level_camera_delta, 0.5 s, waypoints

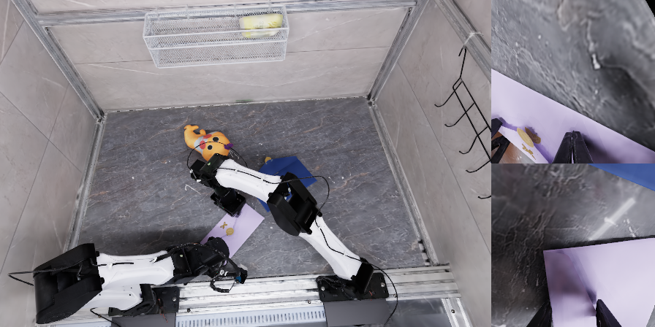R -57 938 375, 16 98 -12, 75 -20 -63, 38. L -82 943 241, 37 83 42, -42 55 -72, 0. Camera 958, -1 86 51, 100 2 0

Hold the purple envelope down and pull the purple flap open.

R503479496498502500489 L493509494497501504500
